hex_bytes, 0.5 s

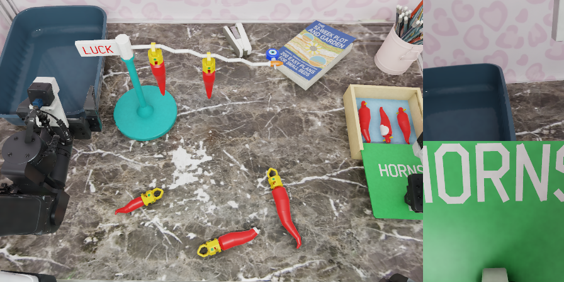R 407 648 203, 2 98 18, 100 -1 -5, 14. L -286 547 391, -2 0 100, 100 8 2, 89. Camera 716, 0 89 46, 100 0 0

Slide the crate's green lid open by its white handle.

80B8078017F57FF8039A3800800800800800800000
